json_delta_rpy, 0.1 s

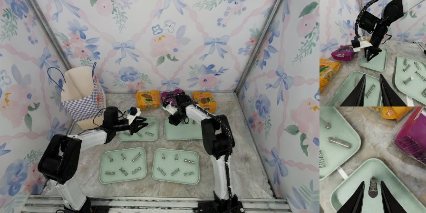R 481 -122 47, 31 36 -88, 74 -67 -2, 35. L 398 34 158, 29 -92 -25, -95 -30 2, 30. Camera -103 -56 878, 64 1 -76, -3 -100 -3

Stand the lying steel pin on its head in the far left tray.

{"right": {"position": {"x": -0.8, "y": 1.6, "z": 13.5}, "rotation": {"roll": 1.1, "pitch": -0.7, "yaw": 0.4}, "grip": 0.39}, "left": {"position": {"x": 2.9, "y": -1.4, "z": -2.6}, "rotation": {"roll": 2.8, "pitch": 1.1, "yaw": 0.4}, "grip": 0.33}}
